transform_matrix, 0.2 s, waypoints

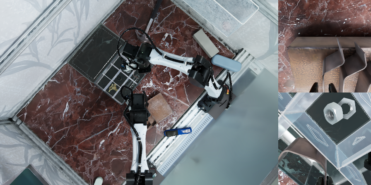R 400 -146 64, -2 12 -99, 79 -61 -9, 3. L 241 54 91, -1 1 -100, -25 -97 -1, 13. Camera 265 17 1157, 5 -5 -100, -74 -67 0
right matrix: 0.618 0.786 -0.025 0.400 0.782 -0.612 0.118 -0.146 0.077 -0.092 -0.993 0.064; gripper: 0.003
left matrix: 0.969 -0.246 -0.005 0.241 -0.246 -0.969 0.011 0.054 -0.008 -0.010 -1.000 0.091; gripper: 0.013

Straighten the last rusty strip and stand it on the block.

right matrix: 0.761 0.649 0.008 0.403 0.613 -0.723 0.320 -0.125 0.213 -0.238 -0.947 0.152; gripper: 0.000
left matrix: 0.938 -0.325 0.124 0.278 -0.243 -0.868 -0.433 0.030 0.248 0.376 -0.893 0.121; gripper: 0.030
